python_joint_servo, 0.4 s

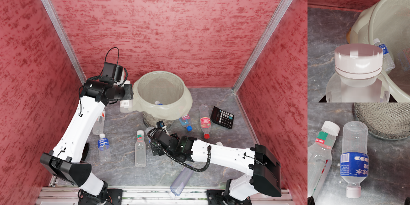R joints 65 91 65 -33 24 35, 230 14 142, 58 24 -78, 39 -92 1, 89. L joints -18 91 108 -66 -2 -19, 381 187 337, 64 -18 -75, -5 -98 19, 55. Camera -112 55 880, 63 0 -78, 1 -100 0
right.servo_j([1.136, 1.586, 1.132, -0.574, 0.421, 0.604])
right.gripper.move(0.089)
left.servo_j([-0.309, 1.582, 1.885, -1.146, -0.028, -0.330])
left.gripper.move(0.055)

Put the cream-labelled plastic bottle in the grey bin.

right.servo_j([1.161, 1.605, 1.113, -0.578, 0.419, 0.648])
right.gripper.move(0.090)
left.servo_j([-0.375, 1.639, 2.051, -1.055, -0.026, -0.316])
left.gripper.move(0.014)
